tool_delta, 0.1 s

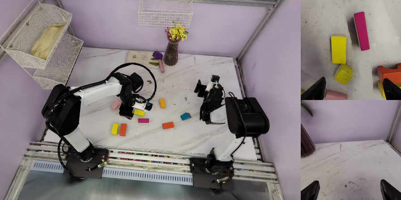R 333 723 529, 17 18 97, 98 1 -18, 91. L -82 757 368, 12 99 -6, -25 -3 -97, 78. Camera 832, 1 87 50, 100 -2 0

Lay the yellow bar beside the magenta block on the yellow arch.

R500500500500500500500 L522469500502508506501
